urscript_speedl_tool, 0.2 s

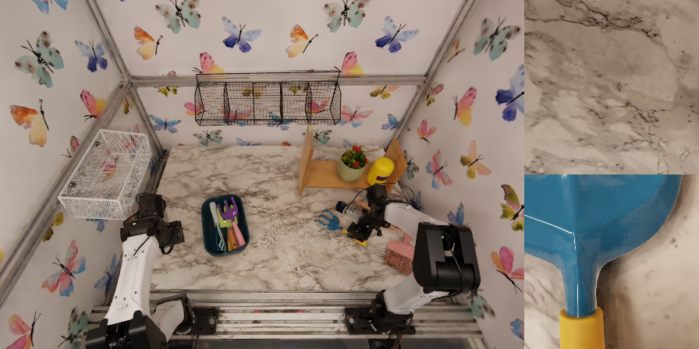R 342 860 403, -19 97 17, 63 -2 78, 52. L -307 751 329, -12 93 33, 95 1 31, 59. Camera 894, 0 79 62, 100 1 0

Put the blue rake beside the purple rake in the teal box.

speedl(in_tool([0.000, -0.005, 0.004, -0.01, -0.01, 0.01]), a=5) # right
rq_move(114) # right
speedl(in_tool([0.005, 0.012, 0.000, 0.00, -0.02, 0.00]), a=5) # left
rq_move(91) # left
